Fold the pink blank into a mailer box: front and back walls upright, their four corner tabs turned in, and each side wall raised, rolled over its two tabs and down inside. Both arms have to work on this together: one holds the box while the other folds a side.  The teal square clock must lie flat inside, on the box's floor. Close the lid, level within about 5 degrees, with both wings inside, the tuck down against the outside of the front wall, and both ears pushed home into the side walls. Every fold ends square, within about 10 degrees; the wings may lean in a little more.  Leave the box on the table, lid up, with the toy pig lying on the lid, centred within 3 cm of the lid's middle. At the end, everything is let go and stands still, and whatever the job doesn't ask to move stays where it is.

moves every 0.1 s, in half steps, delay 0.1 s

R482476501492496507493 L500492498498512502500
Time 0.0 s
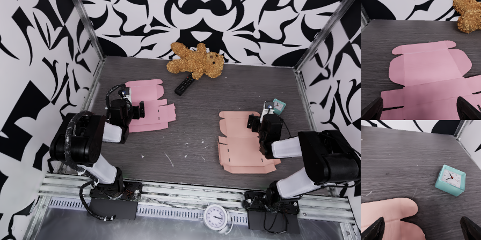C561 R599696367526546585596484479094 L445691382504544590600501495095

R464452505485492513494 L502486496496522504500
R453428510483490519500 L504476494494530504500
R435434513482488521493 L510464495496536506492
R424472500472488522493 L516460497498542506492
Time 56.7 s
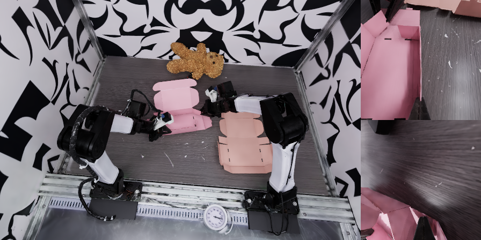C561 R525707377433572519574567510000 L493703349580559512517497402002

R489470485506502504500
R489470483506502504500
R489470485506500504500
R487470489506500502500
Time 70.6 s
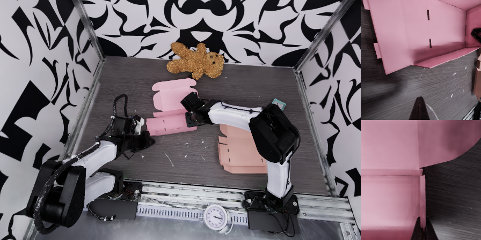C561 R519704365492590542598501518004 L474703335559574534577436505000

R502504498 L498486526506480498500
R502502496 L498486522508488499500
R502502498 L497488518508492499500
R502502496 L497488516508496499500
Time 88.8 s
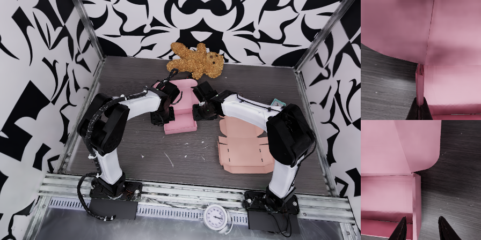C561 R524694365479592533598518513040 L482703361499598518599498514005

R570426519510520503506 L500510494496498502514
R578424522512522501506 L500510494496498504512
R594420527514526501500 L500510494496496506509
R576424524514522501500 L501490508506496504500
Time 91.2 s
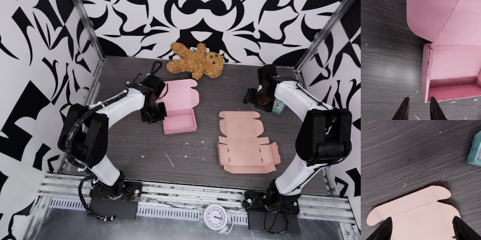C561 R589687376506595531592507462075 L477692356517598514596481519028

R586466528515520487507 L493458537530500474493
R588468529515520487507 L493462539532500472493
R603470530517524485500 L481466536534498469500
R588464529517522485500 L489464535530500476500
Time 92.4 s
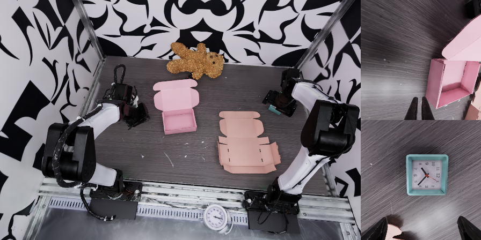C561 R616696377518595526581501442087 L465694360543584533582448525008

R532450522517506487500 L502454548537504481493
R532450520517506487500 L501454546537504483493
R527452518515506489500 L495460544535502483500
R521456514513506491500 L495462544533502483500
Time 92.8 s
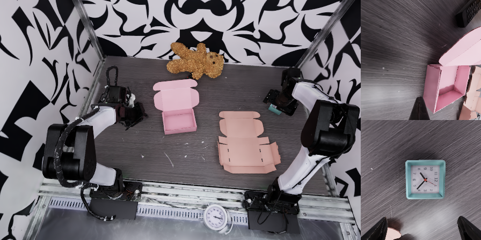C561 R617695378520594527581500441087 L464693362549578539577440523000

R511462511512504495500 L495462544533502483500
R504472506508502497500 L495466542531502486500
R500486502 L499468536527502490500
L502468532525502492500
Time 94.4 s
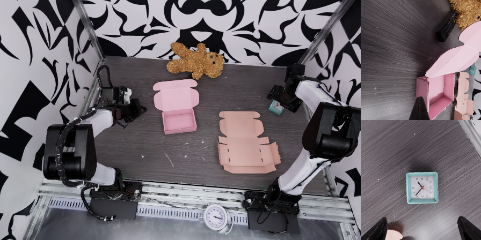C561 R620689381524591533580500440087 L463689369556565550570430513000

R498506498
R498504498
R509532507
R517560515
R519568519
R518578521
R516578523
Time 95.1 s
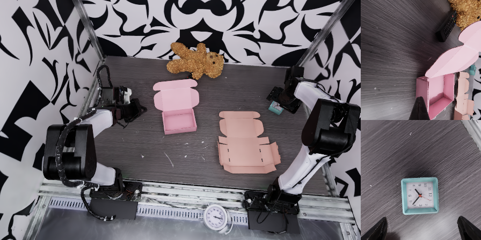C561 R622695382525592531579500438087 L463689369556565551570430513000

R514570525502494500494
R511564519500494500494
R507546514500494500493
R503532510
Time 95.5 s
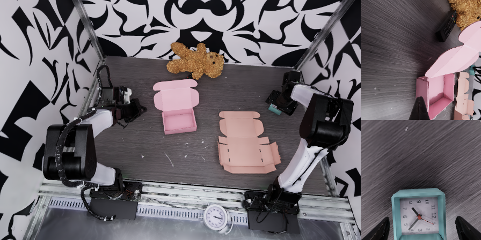C561 R625705385524592531579500438081 L463689369556565551570430513000

R500520506502496500494
R500516504502496500495
R498516500
R498516496
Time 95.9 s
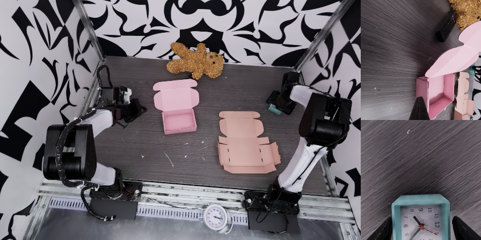C561 R625706387525591533579501439074 L463689369556565551570430513000

R498518494
R497518492
R498516494496498502472
R498510496496498502472
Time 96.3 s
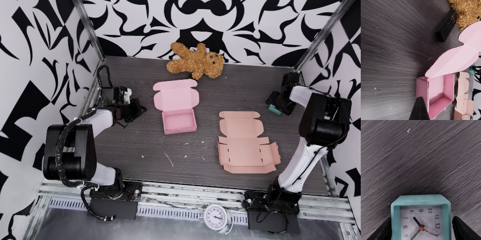C561 R625707387524591533579501439074 L463689369556565551570430513000

R498506498498498500486
R498506498498500500487
R498506498498500500487
R500506498498500500487
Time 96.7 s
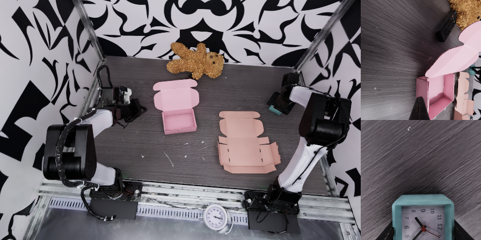C561 R625707387524591533580501440060 L463689369556565551570430513000

R500506498
R500506498
R498494498
R498482498
R494448494
R487416491
R487418493
R490422503506500500490
R497428508512500497490
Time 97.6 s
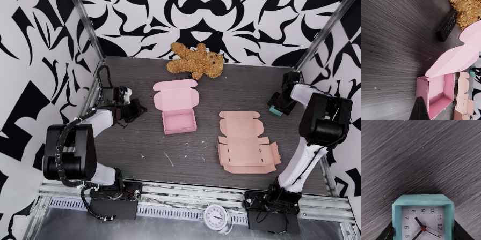C561 R624706384522594527580498440060 L463689369556566550570430513000

R499432514514502497490
R499432516514502497490
R499430518516500497490
R502436520516502497490
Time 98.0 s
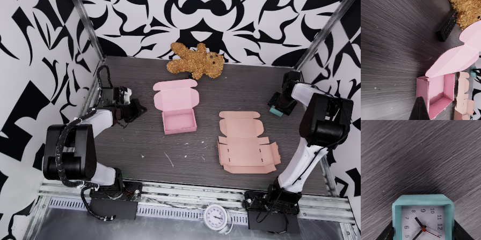C561 R624705383522594525580497440060 L463689369556566550570430513000

R499452516512502497490
R499478510506500498490
hold
R498510496
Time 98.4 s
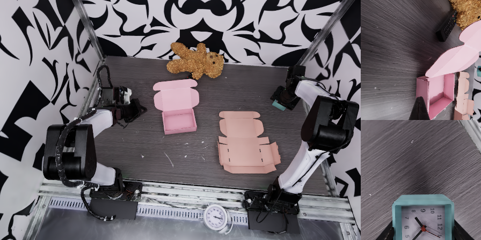C561 R624696386524592533580501440060 L463689369556566550570430513000

R500510496
R502510496
R500510496
R502510496
R502508496
R502508496
R502508496
R502508496
R474494496498496500490
R448478496500490500490
R423464496500484500490
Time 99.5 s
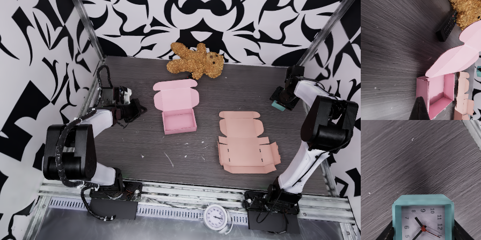C561 R623696385524592532580500441060 L463689369556566550570430513000

R439460495502488502490
R443450490504490502490
R441450486504492502490
R428452481502490502490
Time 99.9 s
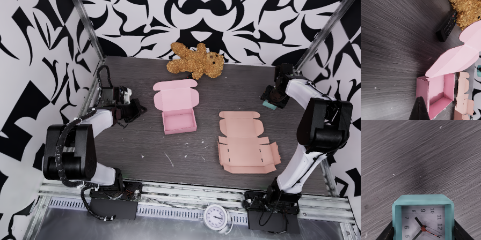C561 R611693385521592533586499448060 L463689369556566550570430513000

R441462484502492502490
R436466481502490502490
R436468477502490500490
R426466474502488500490
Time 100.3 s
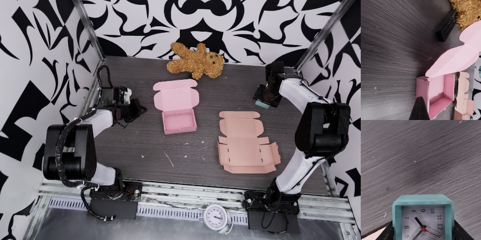C561 R600689383518592535589500455060 L463689369556566550570430513000

R442466480502492500490
R440468480502492502490
R440472478502492502490
R430470475502490502490
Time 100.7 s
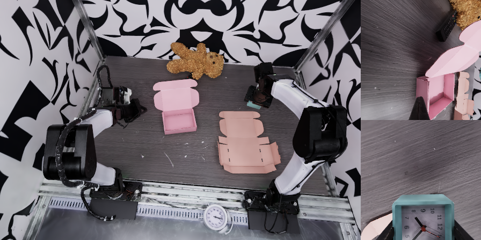C561 R589687381515592536592500462060 L463689369556566550570430513000

R444472478502492502490
R442474476502492502490
R440478474502492500490
R430478471502490500490
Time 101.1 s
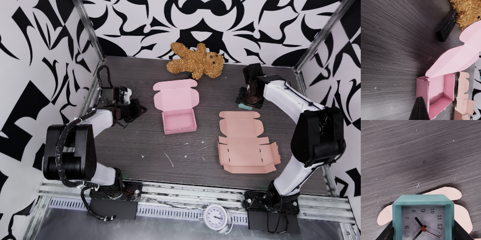C561 R577685378512592537595500469060 L463689369556566550570430513000

R444480478502494500490
R444480478504494502490
R442480478504494502490
R430478477504490502490
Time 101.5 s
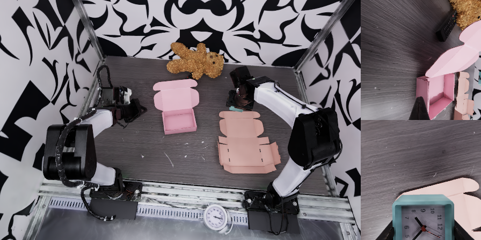C561 R566684374510592537597499476060 L463689369556566550570430513000

R444478480504492502490
R443480482504492502490
R439480485504494502490
R427480485504492502490
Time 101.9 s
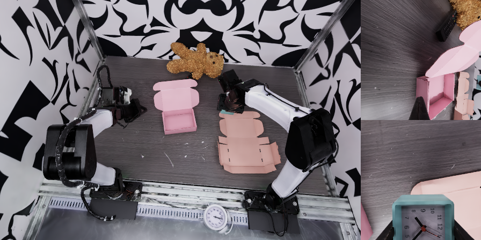C561 R555684370507592538599499484060 L463689369556566550570430513000

R439480491504494502490
R437486495502492502490
R437498495500492500490
R425506492500490498490
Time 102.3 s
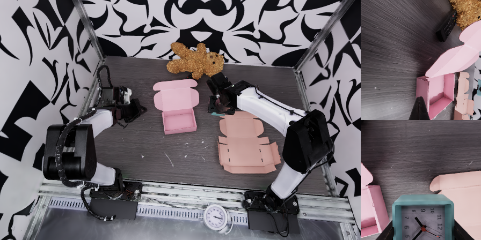C561 R543682367503592540600501491060 L463689369556566550570430513000

R439506493500492498490
R435504493500492500490
R434504497500492500490
R422504498502490500490
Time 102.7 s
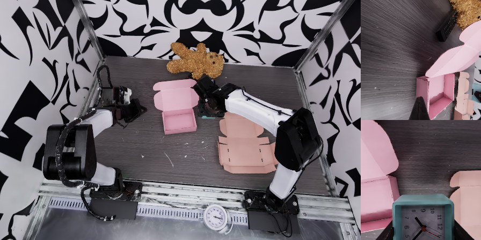C561 R532684364500592539600500498060 L463689369556566550570430513000

R438506499500492500490
R436510497500492500490
R434512501500492500490
R420514504500490500490
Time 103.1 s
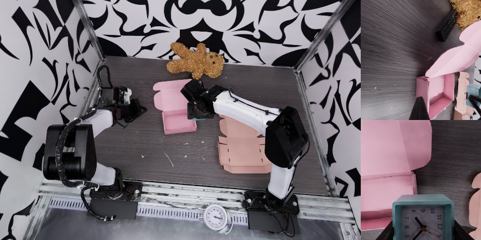C561 R521685363498592540600500505060 L463689369556566550570430513000

R436512501500492500490
R442514502500492498490
R450512508500494498490
R449512514500494500490
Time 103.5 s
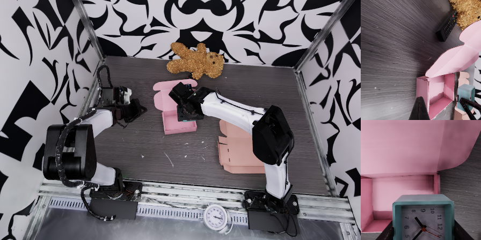C561 R510688362495592539599500512060 L463689369556566550570430513000

R455514509500492500490
R464514505500494498490
R468510504500494498490
R474506506
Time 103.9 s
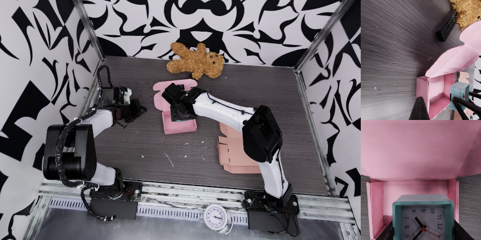C561 R503690363494592539599501515060 L463689369556566550570430513000

R484510505
R494514504
R496518504
R496522504
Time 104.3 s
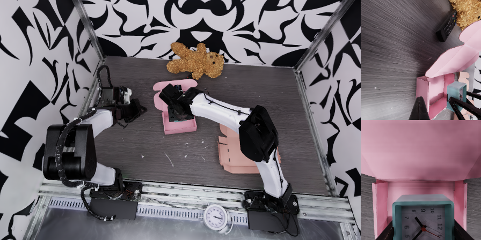C561 R501691364493592539599501516060 L463689369556566550570430513000

R496526504
R498526504
R498524502
R498518504
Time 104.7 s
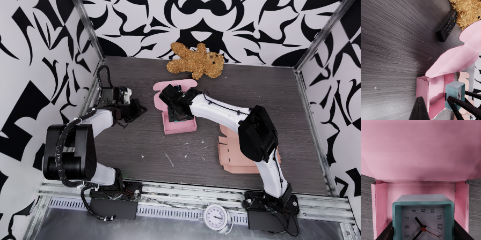C561 R501692364493592540599501516060 L463689369556566550570430513000

R498516504
R498516502
R498516502
R498514502
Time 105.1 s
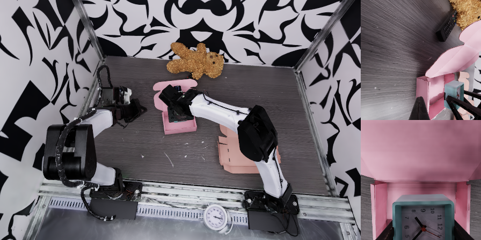C561 R501693364493592540599501516060 L463689369556566550570430513000

R500508502
hold
hold
hold
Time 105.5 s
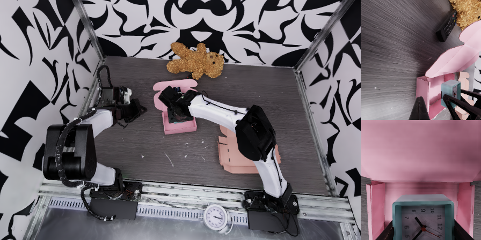C561 R501695364494592539599500516060 L463689369556566550570430513000

hold
R500516498500504500490
R500536496500508500490
R500552496500506500490
R500560496
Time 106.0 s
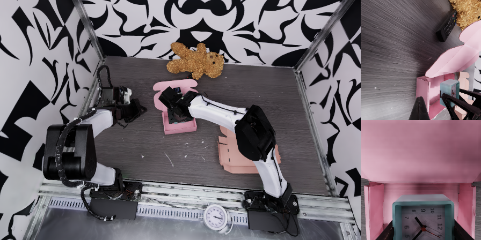C561 R501697364494592540599499516060 L463689369556566550570430513000

R498550498
R494536502
R492520505502504506490
R492516505502504504490
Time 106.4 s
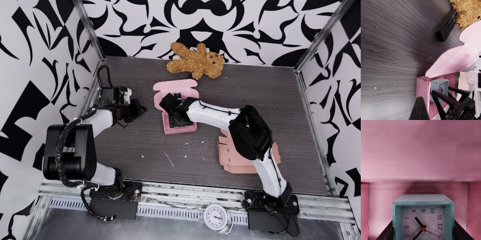C561 R501705363495592539599498515060 L463689369556566550570430513000

R496514502
R498512500
R500510498
R500508498
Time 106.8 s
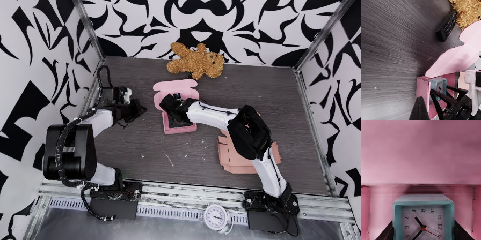C561 R501706364494592540599499515060 L463689369556566550570430513000

R500508496498504500514
R502506496498504500509
R502506496498502500506
R502504498
